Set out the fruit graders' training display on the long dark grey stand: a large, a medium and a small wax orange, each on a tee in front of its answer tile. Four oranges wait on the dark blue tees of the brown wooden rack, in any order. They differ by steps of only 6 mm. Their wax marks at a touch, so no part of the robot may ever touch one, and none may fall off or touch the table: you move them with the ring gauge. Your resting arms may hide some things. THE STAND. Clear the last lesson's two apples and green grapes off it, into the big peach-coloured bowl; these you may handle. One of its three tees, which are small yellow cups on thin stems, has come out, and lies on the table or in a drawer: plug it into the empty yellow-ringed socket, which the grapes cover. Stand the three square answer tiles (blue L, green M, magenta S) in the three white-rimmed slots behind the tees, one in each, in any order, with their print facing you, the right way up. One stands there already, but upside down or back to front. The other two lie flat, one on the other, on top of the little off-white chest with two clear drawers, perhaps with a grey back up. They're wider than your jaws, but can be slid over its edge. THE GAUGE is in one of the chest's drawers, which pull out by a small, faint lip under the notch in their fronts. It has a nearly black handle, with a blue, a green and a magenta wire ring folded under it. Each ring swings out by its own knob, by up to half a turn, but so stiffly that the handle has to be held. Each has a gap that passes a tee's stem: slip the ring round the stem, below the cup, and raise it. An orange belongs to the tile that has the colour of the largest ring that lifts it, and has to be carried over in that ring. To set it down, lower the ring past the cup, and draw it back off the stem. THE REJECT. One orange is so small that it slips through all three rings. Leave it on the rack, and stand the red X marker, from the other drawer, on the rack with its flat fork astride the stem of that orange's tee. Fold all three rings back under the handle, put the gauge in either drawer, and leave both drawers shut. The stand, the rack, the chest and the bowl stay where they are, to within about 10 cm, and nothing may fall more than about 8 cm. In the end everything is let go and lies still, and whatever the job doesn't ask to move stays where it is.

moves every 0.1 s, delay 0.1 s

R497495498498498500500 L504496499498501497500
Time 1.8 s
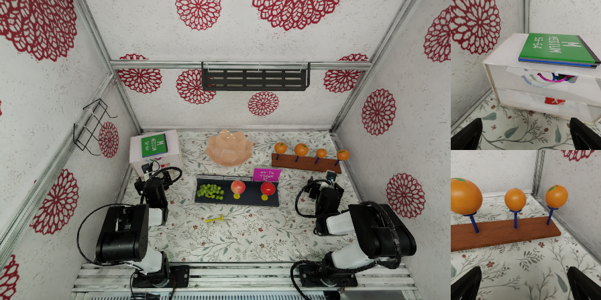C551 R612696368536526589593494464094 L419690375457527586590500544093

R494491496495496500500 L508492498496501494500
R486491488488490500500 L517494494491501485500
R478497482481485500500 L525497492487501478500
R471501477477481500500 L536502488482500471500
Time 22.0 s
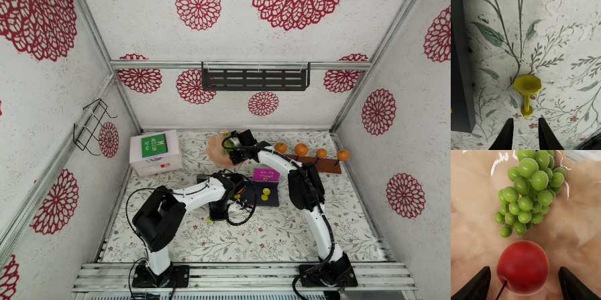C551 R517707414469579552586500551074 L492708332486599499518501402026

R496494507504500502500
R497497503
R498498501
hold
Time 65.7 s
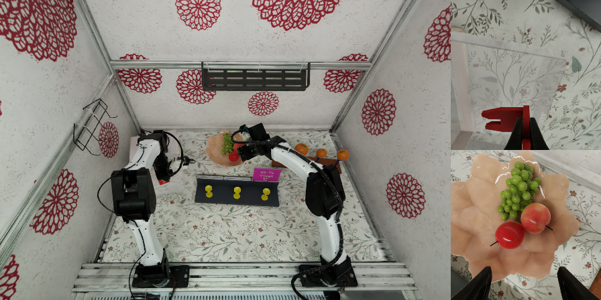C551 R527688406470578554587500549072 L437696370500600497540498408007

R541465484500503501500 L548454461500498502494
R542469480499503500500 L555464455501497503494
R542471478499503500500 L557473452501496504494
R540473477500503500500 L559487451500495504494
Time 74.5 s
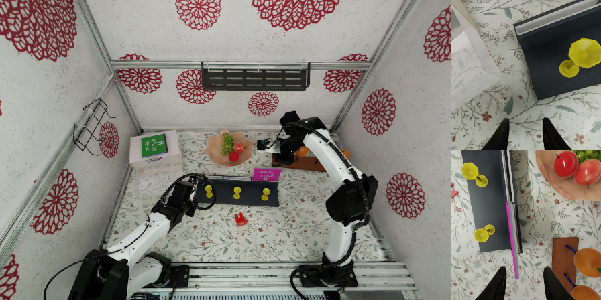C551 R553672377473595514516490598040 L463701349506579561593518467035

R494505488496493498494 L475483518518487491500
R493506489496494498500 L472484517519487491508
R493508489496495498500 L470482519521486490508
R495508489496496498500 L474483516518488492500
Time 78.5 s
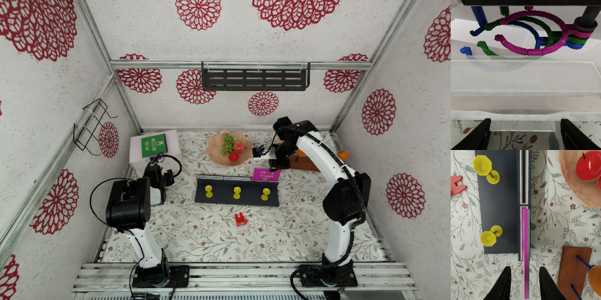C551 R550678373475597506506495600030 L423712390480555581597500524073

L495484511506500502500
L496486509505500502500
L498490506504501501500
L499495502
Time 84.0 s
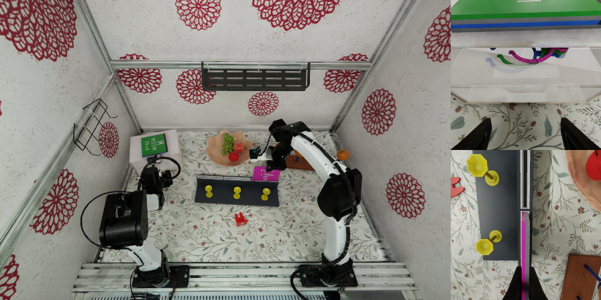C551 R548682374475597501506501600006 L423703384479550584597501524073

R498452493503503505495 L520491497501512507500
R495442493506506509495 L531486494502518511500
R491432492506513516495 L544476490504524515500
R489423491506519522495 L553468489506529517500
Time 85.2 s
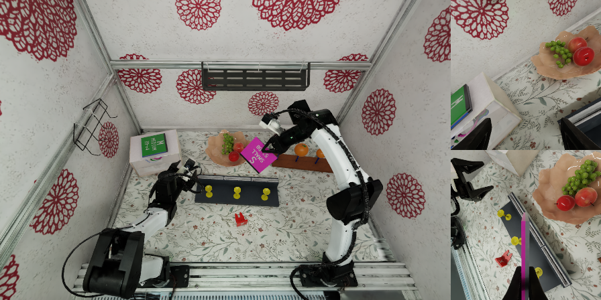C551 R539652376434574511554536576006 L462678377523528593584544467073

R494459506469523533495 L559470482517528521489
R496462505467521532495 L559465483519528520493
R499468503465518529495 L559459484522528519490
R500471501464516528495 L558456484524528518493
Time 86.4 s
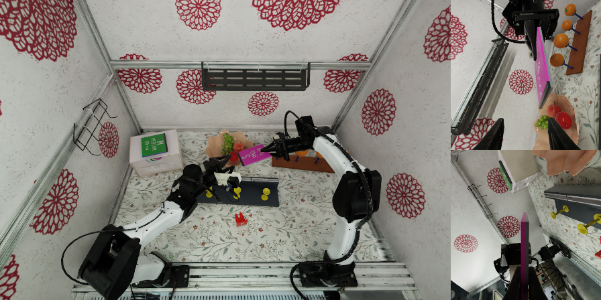C551 R538658379405532498530587461006 L508654365572507569526590464047

R504468496508500505495 L515493507503503500500
R504467496509500505495 L514493506502503500500
R504469497509499505495 L510493503
R504470497509500504495 L507493501
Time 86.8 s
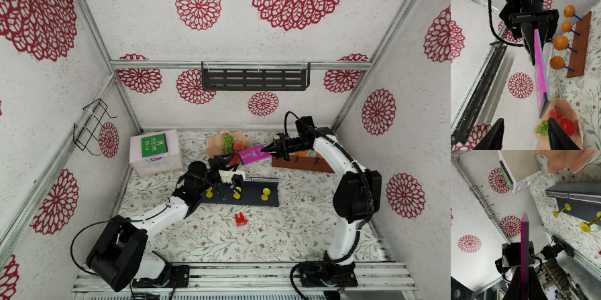C551 R538657379405530498528587459006 L513654367574507567524591465047

R504472497508500504495 L504493500
R502479498507499503495 L504494500
R500489500504499502495 L504494500
R499498502 L504494500
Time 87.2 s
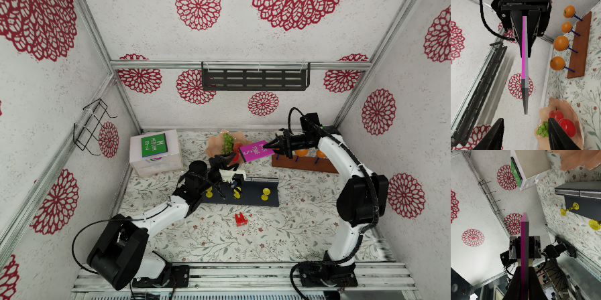C551 R539650378403526500524590465006 L513653368574507567524591465047

R500504502 L503495500
R500505502 L503497499
R500505502 L502500499
R500505502
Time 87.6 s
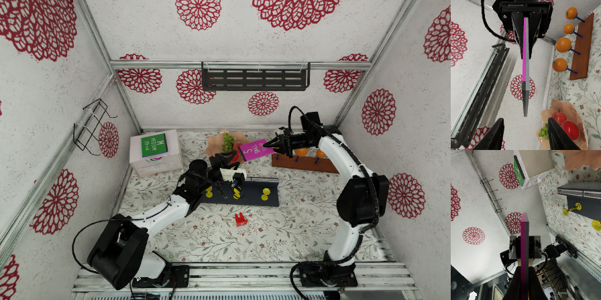C551 R539649378403525500524591466006 L514652368574505567524591466047

R500504502
R500504502
R500504502
R500506501
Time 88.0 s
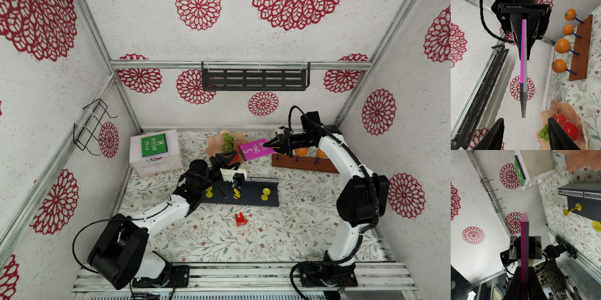C551 R539648378403525500524591467006 L514652367575505566524591466047

R500505501
R500504500
R500503500
R500502500
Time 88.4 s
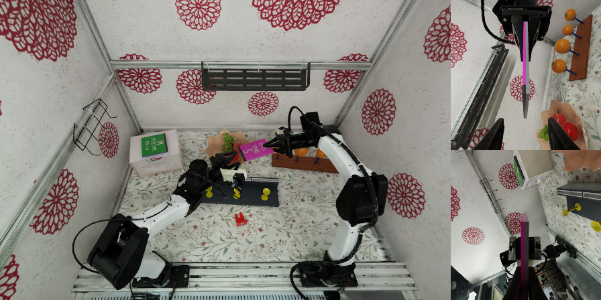C551 R539649378403526500524591466006 L514652367575505566524591466047

R500502500
R500502500
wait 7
L501500501
L502500503
L506500506
L509500509
L512500512500499499500
L512500512
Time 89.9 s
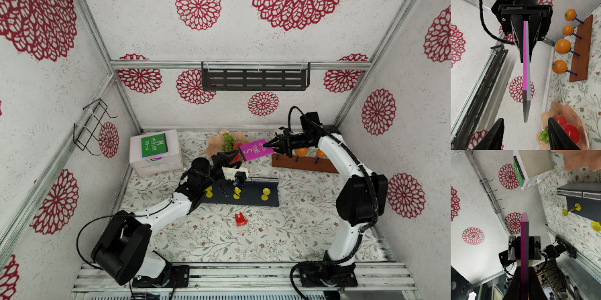C551 R539649378403526500524591466006 L516652369575506566523591465047

L510499511
L506496509
L504494508502498498500
L504493508502498498500
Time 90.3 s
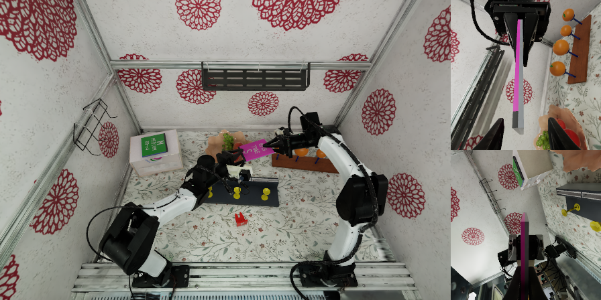C551 R539650378403526500524591466006 L520654372576507565522591464047

L505495508502498498500
L505496507502498499500
L504496507502498499500
L503495507502498499500
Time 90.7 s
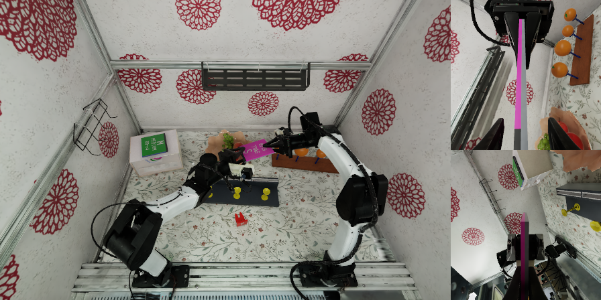C551 R539650378403526500524591466006 L522653374576507565522591464047

L501496506502498498500
L500496504
L499497502
L499497502
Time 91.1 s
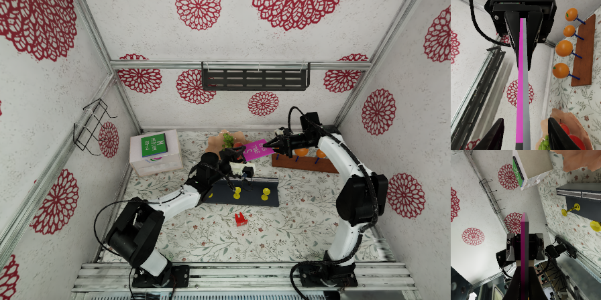C551 R539650378403526500524591466006 L523653375576506565523591465047

L499497502
L499497502
L499498502501498499460
L499499501500499500460
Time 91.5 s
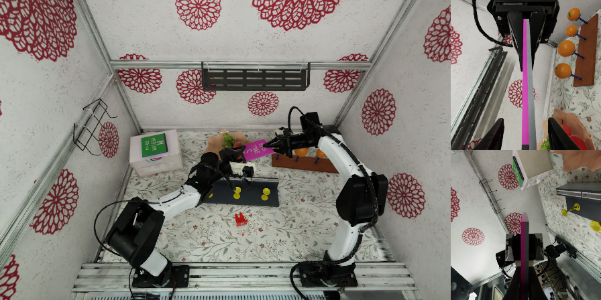C551 R539650378403526500524591466006 L523652375575505566524591466037

L499500501500499500473
L499499501500499500494
L499500501500499500495
L499499501500499500495
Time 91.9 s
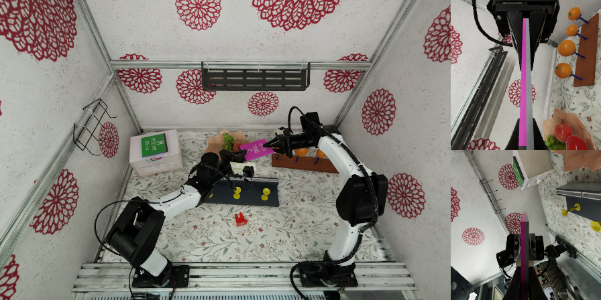C551 R539650378403526500524591466006 L523653375575505566524591466006

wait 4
R500500500500500500529
R500500500500500499529
R500500500500500500521
L501499498
L502499497
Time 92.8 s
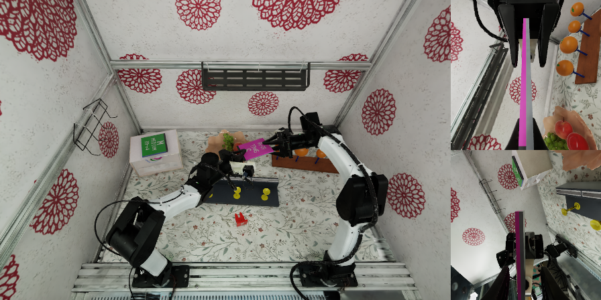C551 R540650378403526500524590465033 L522653376573505568525591467006

L502499497
R503499501 L502499497
R505499500 L502499498
R512497498500500499500 L501499498
R518495497499499499500 L501499498
R526491498501499499500 L499502499495501498495
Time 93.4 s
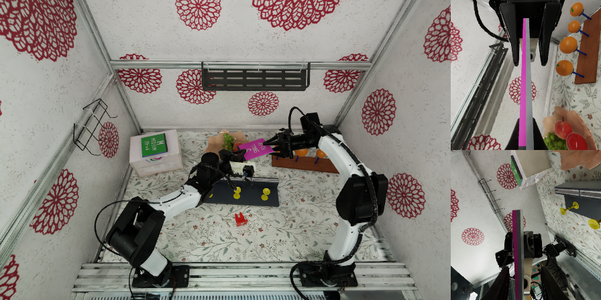C551 R541650378404527499525590464033 L522653376573505568524591467006

R530490495503499499500 L497504500490500497495
R534492490509499493500 L493512500476498493495
R536492486515499488500 L490517499464497490495
R539495479523499477500 L484513499456493485495
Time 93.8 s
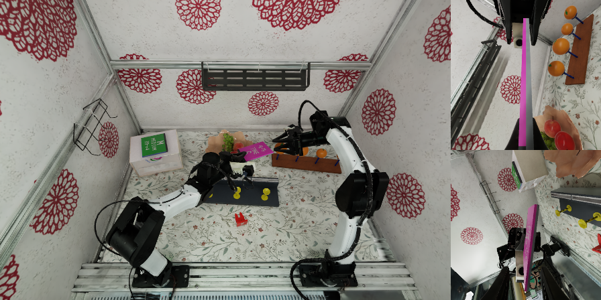C551 R549648379404529501527591468033 L522656375574510566525587458006

R541499473528499469500 L478508499452490483495
R542504465532500462500 L476505499451486481495
R541507460535500458500 L476506498449485481495
R535517466536502458500 L477509497449483481495
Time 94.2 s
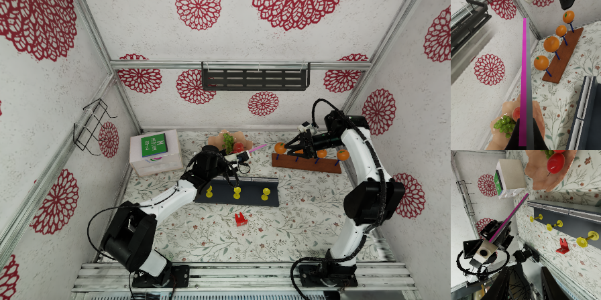C551 R562649372416553512552585491033 L518659376571530564543554427006

R530524479537504459500 L477511496448481481495
R515531486536507464500 L477512494449479481495
R501532490535509468500 L477512494449477482495
R484531488534512475500 L478512494449476483495
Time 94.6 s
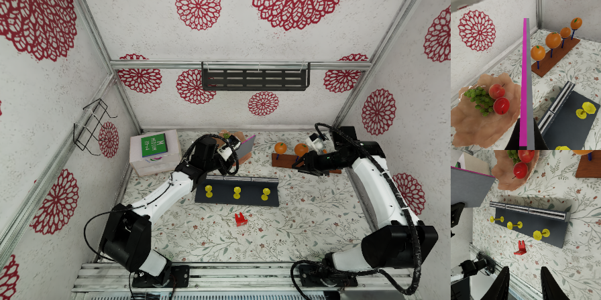C551 R568657359438573528577563509033 L513659376567544559560513421006

R476527489533515481500 L478514495449474483495
R469525488533517488500 L479519495449473484495
R466522489533519492500 L478523494449472486495
R463520488532520497500 L478522493449470487495
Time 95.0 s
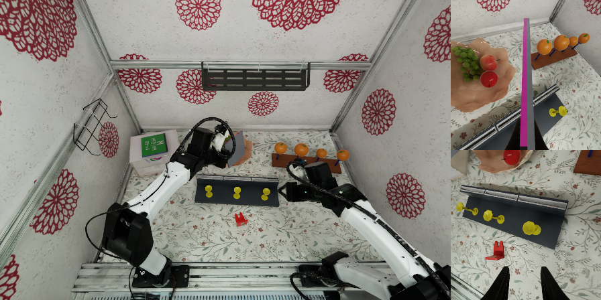C551 R558675344457578546590537523033 L507659377563558552576470442006

R462517488532521500500 L479519493450469487495
R467512490529521503511 L479517492451468488495
R471507492526520504511 L478517492452467489495
R475505493524519505513 L478518491452466490495
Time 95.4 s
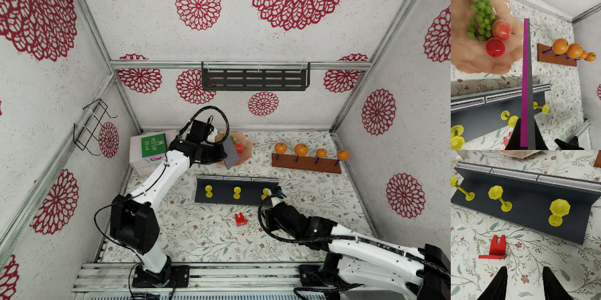C551 R541692330467570564594517530041 L502662377557572540580441492006

R475506489522516505508 L478518490452465491495
R475510484520512504512 L479518489452464492495
R475512482519510503508 L479517488452463493495
R479508485517507503509 L479516487452463494495
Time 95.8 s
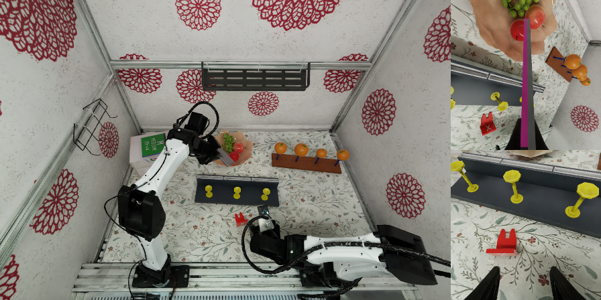C551 R531701322474561575596506528056 L497664378553580528568440542006

R479502488515506504506 L478516486451462495495
R480494494513505507506 L478516485452462496495
R480493495511504507500 L478516484451461497495
R484493500509503507500 L481516487457465498495
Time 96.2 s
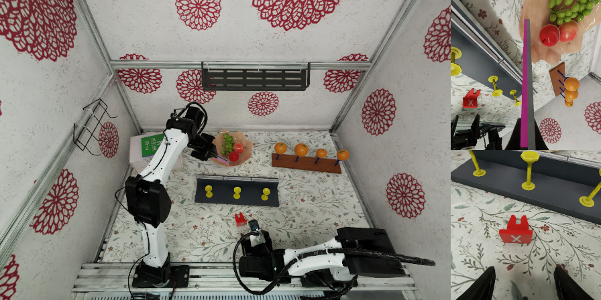C551 R526708316477555580596497529065 L492665380551585515541461582006

R486492503507502507500 L483516491462468498495
R489490508506503507500 L485521492470476499495
R491490511506503506500 L488524493475481499495
R494491513506503505500 L490528491481488500495
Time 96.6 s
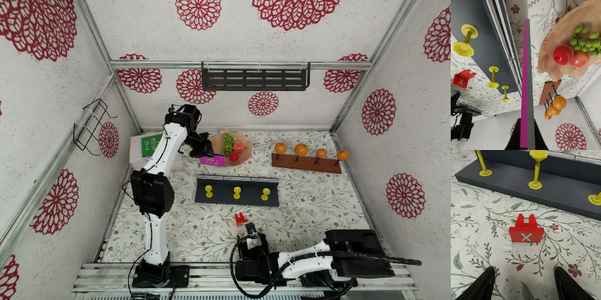C551 R523710315476553581596499529065 L488668381551586507516482597006

R496492514506503504500 L493530489485493500495
R499493514505503503500 L494529487487496500495
R501495514505504502500 L494524487489498500495
R503496511505503501500 L494514490492498500495
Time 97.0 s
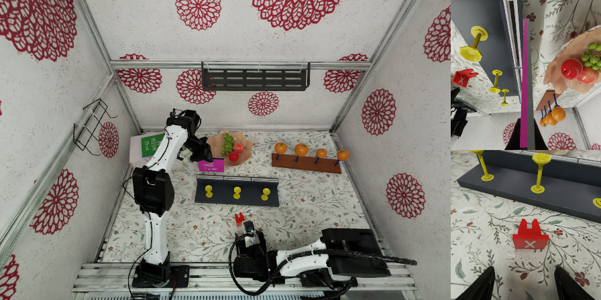C551 R521710317475551582596501529065 L487675380550587502508494599006

R504496508504503501500 L494509490493498500495
R504495506504503501500 L494507490493498500495
R503494506504503501500 L494506489493499500495
R504494506504503501500 L494506488493499500495
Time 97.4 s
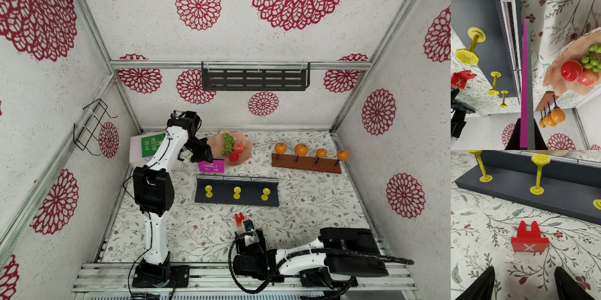C551 R521710318475551582596500529065 L487677381550586502507494600006

R504494506504503501500 L494506488492499500495
R503494505504503501500 L494505489493499501495
R503495504503502501500 L496502491495499501495
R502497502 L498502493496500500495
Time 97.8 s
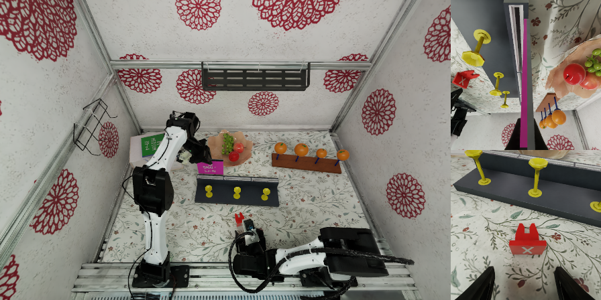C551 R521710319476549584596500527065 L486678380550586499506497600006

R501498501 L499502495
L500500497
hold
hold
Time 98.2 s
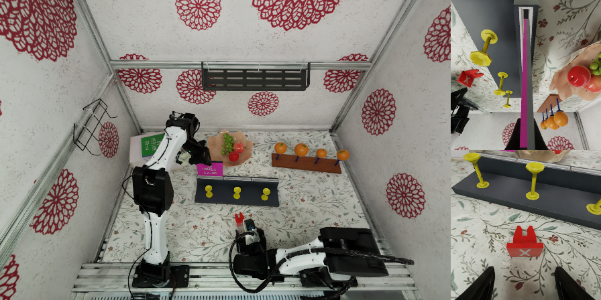C551 R522709320477548585596500526065 L486678378550586497506500600006

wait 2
R498501502 L500501501501500501505
R497502505 L500502501
R495505511500499501500 L500503501
R494508513 L500504502
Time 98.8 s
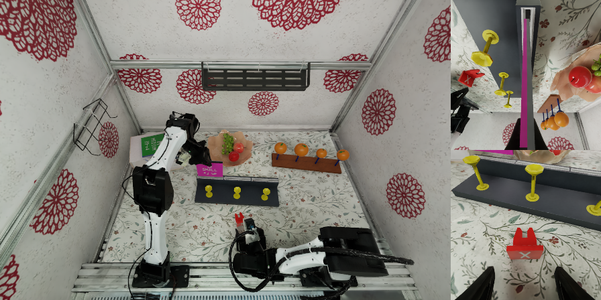C551 R521709321477547585597501525065 L486678378550586496506501600006

R493510511500497499500 L500503503
R492510508499496499500 L500502503
R491509506498495499500 L500501504503500500500
R492510505498496499500 L501500504503500500500
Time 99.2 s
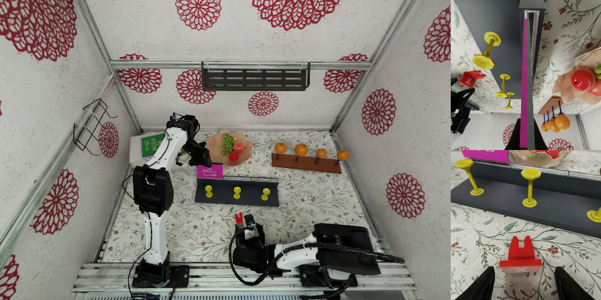C551 R521710326478545586597500524065 L486680377550587495506503600006

R493511505497496499500 L500499504503500501500
R494511503497496499500 L500498504503500501500
R494510503497497499500 L500499503503500501500
R494510502497497499500 L500499503503500501500
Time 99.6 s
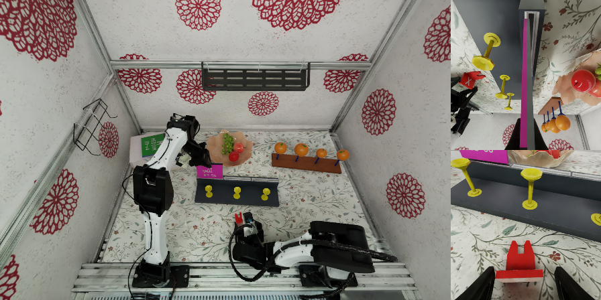C551 R521711328478545586597500525065 L486680377550587495506503600006

R494509500497497499500 L500499503503500501500
R494507499497497500500 L500498503503500500500
R494506498497496500500 L500497503503500500500
R494506498497497500500 L500497503503500501500
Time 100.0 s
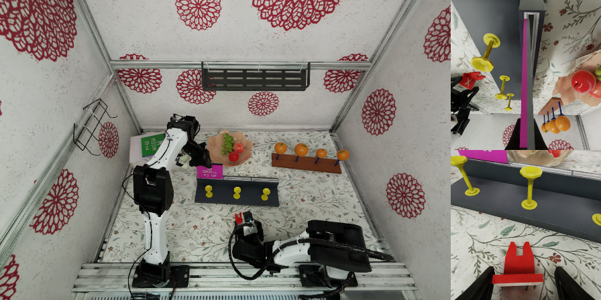C551 R521712329478545586597500525065 L486681377550587495506502600006

R495507498497497500500 L500496502
R496507497497497499500 L500496501
R496506497498497499500 L500496500
R497504498 L500498500
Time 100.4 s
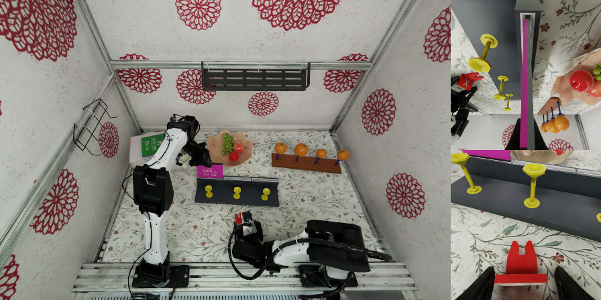C551 R520713329477546585596500526065 L486681378550587496506501600006

R498502499499499500495
R499500499499500500495
R500499500500500500490
R500499500500500500490
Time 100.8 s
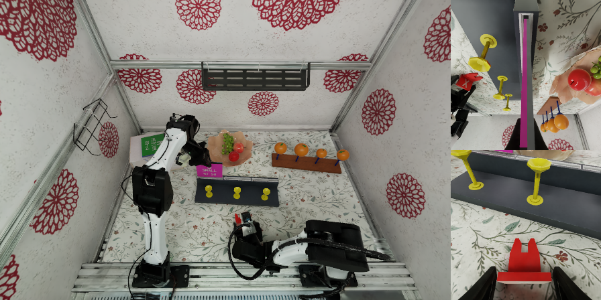C551 R519714328476548584596500528060 L485680378549587497506500600006

R500499500500500500490
R500499500500500500490
R500499500500500500490
R500499500500500500490
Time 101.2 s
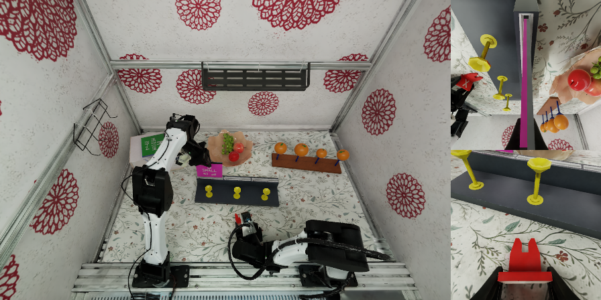C551 R519714328476548584596500528047 L485680378549587498506500600006

R500499500500500500490
R500499500500500500495
R500499500500500500495
R500499500500500500495
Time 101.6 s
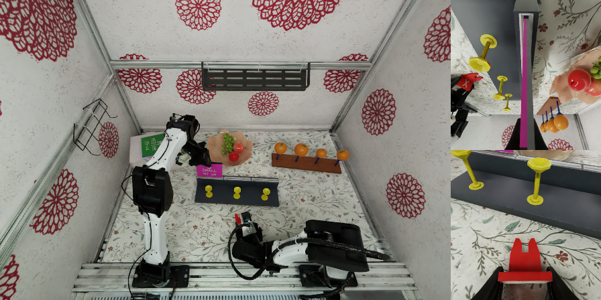C551 R519714328476548584596500528046 L485680378549587498506500600006

R500499500500500500505
hold
hold
hold
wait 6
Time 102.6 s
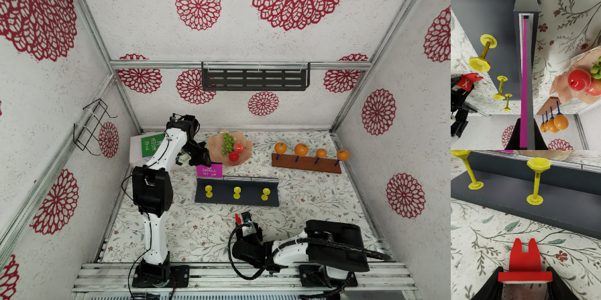C551 R519714328476548584596499528046 L485680378549587498506500600006

hold
R500497500500500501490 L502500499500501500490
R500495500 L504500498
R500491500500500500490 L504501499
R500487501 L503502500
R504486500500501499490 L502504501
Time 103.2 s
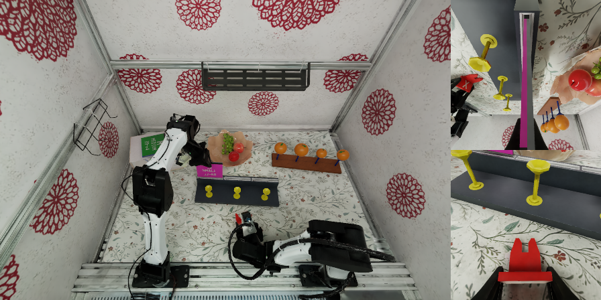C551 R520713328476548584596499528046 L485680378549587497506500600006

R507485500499502498490 L502506501
R518485498497504496490 L501508500
R528485497495506494490 L501508500
R537483497494508494490 L501505500
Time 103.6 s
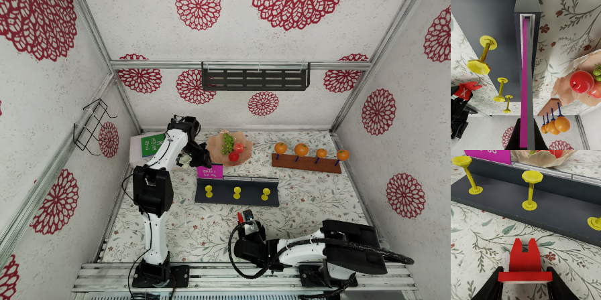C551 R523708327478550584596497527046 L486682378549587497506500600006

R543483498493509494490 L501503500
R542485499492509494490
R543485503491508496490
R542485506491508497490 L501498499
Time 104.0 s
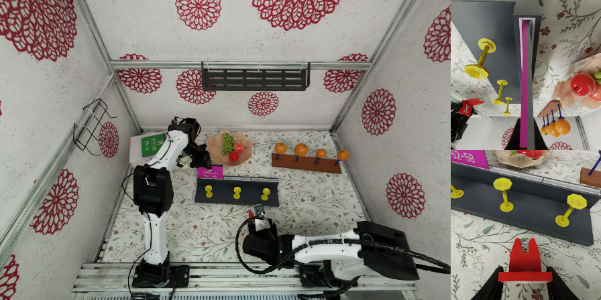C551 R534700327486556582598495520046 L486684378549587497506500600006

R539485507491507499490 L501498499
R537489511492505500490 L501498499
R536492515492503501490 L501497500
R534494518493501502490 L501497500
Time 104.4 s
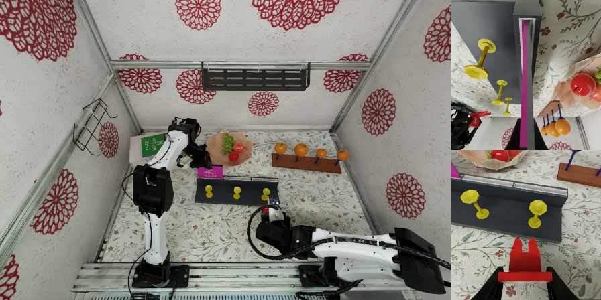C551 R546693331491562578599500511046 L486684378549587497506500600006

R533499519495499502490 L500497500
R530502520498497502490 L500497500
R528503522500495503490 L500498500
R513501517501494503490 L500498500
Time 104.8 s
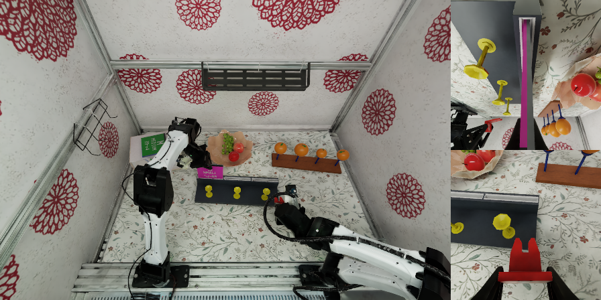C551 R560691338494565576600504504046 L486684378549587497506500600006

R510497519504494505490 L500498500
R511495523506494505490 L500498500
R522495528507497506490
R513493523507497505490
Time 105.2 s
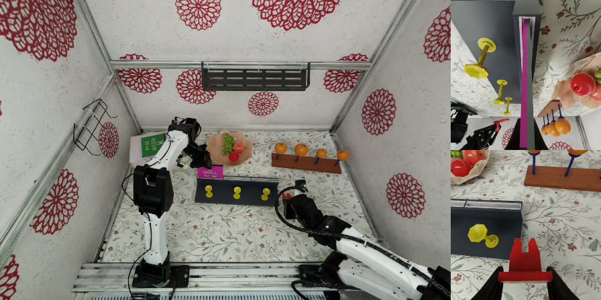C551 R570692344494564576600507502046 L486684378549587497506500600006

R510491524509495504490
R512491526510495504490
R523492531511499503490
R514493525510498503490
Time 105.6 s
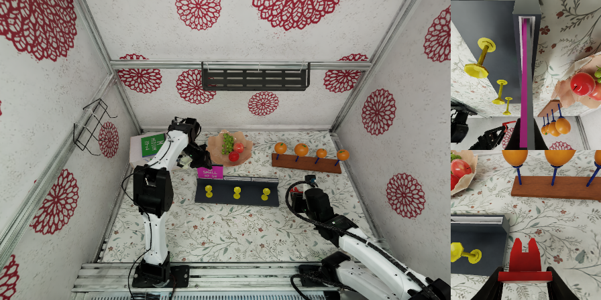C551 R577691350493561579599510500046 L486684378549587497506500600006

R511492526510496502490
R516491528511497501490
R525491533512499500490
R516491525511498500490
